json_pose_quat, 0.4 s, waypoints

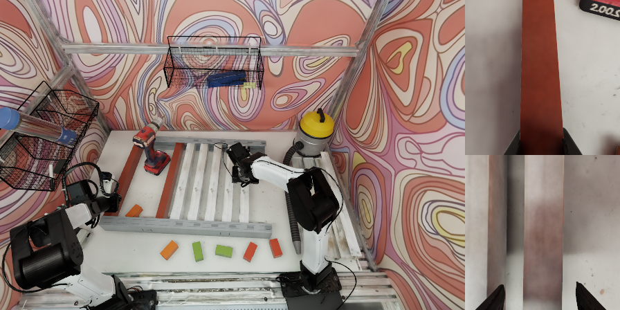R 407 -140 69, 43 -6 -90, -15 -99 0, 62. L 380 392 45, 66 -11 -74, -16 -99 0, 30. Camera -118 -16 872, 63 -8 -77, -12 -99 1
{"right": {"position": [0.407, -0.140, 0.069], "rotation": [0.015, 0.972, -0.075, 0.222], "gripper": 0.062}, "left": {"position": [0.380, 0.392, 0.045], "rotation": [0.029, 0.931, -0.075, 0.356], "gripper": 0.030}}

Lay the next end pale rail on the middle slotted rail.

{"right": {"position": [0.403, -0.141, 0.036], "rotation": [0.018, 0.973, -0.076, 0.215], "gripper": 0.058}, "left": {"position": [0.372, 0.390, 0.030], "rotation": [0.037, 0.940, -0.067, 0.333], "gripper": 0.000}}
